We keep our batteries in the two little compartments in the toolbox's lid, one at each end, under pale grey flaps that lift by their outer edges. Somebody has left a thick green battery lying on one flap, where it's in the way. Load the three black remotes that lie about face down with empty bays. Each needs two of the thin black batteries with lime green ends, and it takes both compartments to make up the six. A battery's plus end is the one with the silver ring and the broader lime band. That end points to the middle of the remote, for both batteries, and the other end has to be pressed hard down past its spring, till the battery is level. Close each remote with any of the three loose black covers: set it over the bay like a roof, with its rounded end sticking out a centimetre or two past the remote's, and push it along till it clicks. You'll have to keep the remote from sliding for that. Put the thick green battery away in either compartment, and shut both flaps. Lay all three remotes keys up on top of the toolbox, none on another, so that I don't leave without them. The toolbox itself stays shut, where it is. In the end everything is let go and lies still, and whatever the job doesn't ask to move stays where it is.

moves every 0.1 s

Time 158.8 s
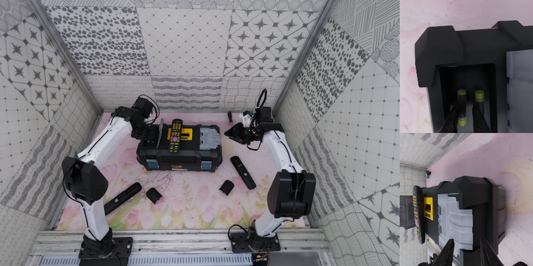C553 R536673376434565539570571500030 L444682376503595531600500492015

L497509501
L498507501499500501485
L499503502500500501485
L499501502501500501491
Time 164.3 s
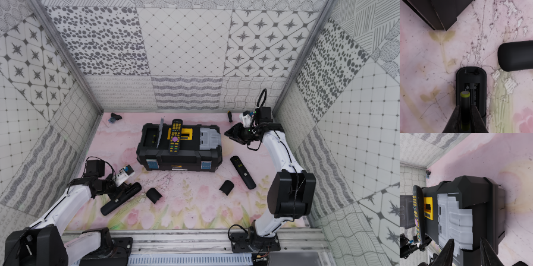C553 R536673376434565539570571500030 L420712326533588533568502427010

L506495502501501496491
L504495502
L503496502
L501497502
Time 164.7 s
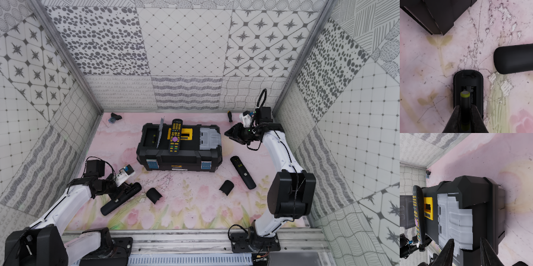C553 R536673376434565539570571500030 L421711326536587533568500426010

L500497502
L500498501
hold
hold
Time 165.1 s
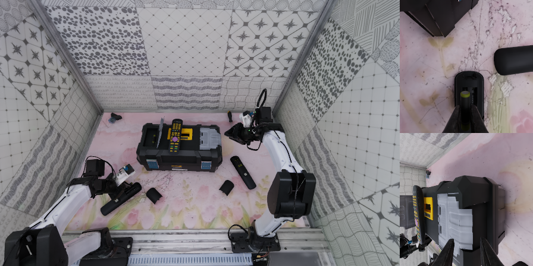C553 R536673376434565539570571500030 L421711326536587534567501426010

hold
L500505499499500501491
L501511500
L500516500
L500521499
L497520496
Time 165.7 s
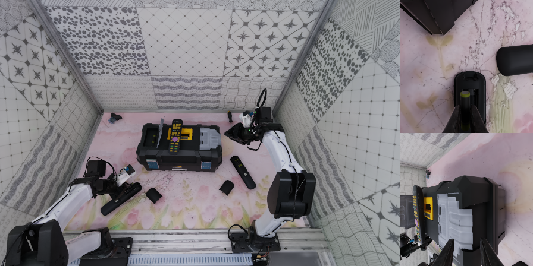C553 R536673376434565539570571500030 L421714326536587533567500426010

L494517495
L494511496
L496508497
L498507497
